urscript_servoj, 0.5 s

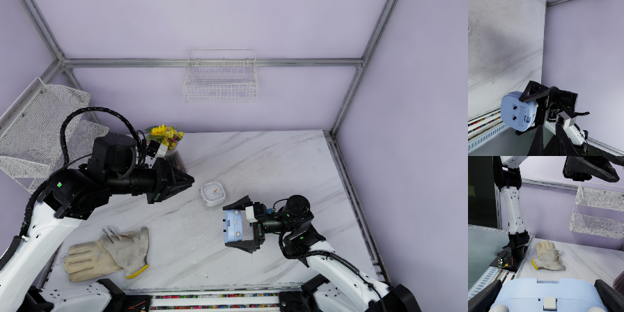R joints 27 56 24 37 -67 -5, 152 -47 256, -7 100 2, 99 7 14, 89. L joints -34 71 92 -57 30 -65, 215 51 377, 29 -81 -50, 8 -50 86, 14. Camera -119 -52 889, 63 -2 -78, -2 -100 1
servoj([0.4750, 0.9860, 0.4168, 0.6418, -1.1662, -0.0795]) # right
rq_move(14) # right
servoj([-0.5944, 1.2384, 1.6130, -0.9918, 0.5299, -1.1313]) # left
rq_move(217) # left

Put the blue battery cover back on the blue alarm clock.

servoj([0.5529, 1.1708, 0.7078, -0.1639, -1.1163, -0.7906]) # right
rq_move(122) # right
servoj([-0.3955, 1.1619, 1.6750, -0.9871, 0.5375, -1.1344]) # left
rq_move(202) # left
